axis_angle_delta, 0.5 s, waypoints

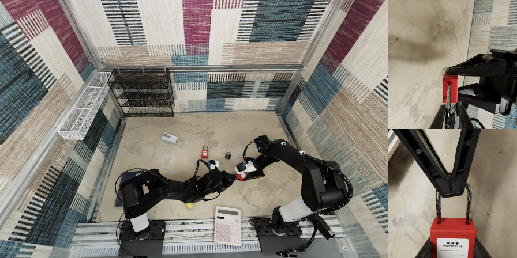R 216 -182 90, -17 55 -82, 96 27 -2, 39. L 196 -122 115, 40 -81 -42, 12 -41 91, 15. Camera -118 64 884, 63 0 -77, -3 -100 -2

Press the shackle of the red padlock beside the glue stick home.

right position: -0.1 0.4 0.3; rotation: 0.72 -0.42 0.55 0.9; gripper: 2.5
left position: 0.0 0.2 0.4; rotation: 0.39 -0.90 -0.20 1.7; gripper: 3.6
